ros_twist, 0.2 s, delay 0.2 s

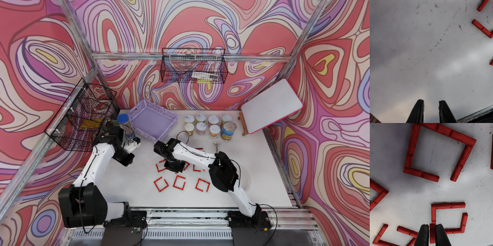R 228 59 62, -3 -6 -100, -34 -94 7, 6. L 252 312 132, 13 -7 -99, -52 -85 0, 19. Camera -101 17 896, 63 0 -78, 0 -100 1

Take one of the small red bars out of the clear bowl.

right_twist: {linear: {x: 0.010, y: 0.037, z: -0.029}, angular: {x: 0.02, y: 0.01, z: 0.41}}
right_gripper: {position: 0.000}
left_twist: {linear: {x: 0.000, y: 0.000, z: 0.000}, angular: {x: 0.00, y: 0.00, z: 0.00}}
left_gripper: {position: 0.019}
